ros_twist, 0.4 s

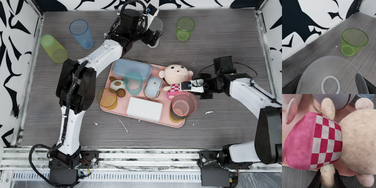R 293 -185 52, 19 55 -81, 96 4 26, 18. L 559 -28 121, 61 -61 -50, -71 -70 -1, 89. Camera 2 1 873, 31 3 -95, 0 -100 -3

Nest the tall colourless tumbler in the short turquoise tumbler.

right_twist: {linear: {x: -0.003, y: -0.002, z: 0.002}, angular: {x: 0.00, y: 0.01, z: 0.01}}
right_gripper: {position: 0.039}
left_twist: {linear: {x: 0.002, y: -0.001, z: 0.000}, angular: {x: 0.01, y: 0.00, z: 0.00}}
left_gripper: {position: 0.083}
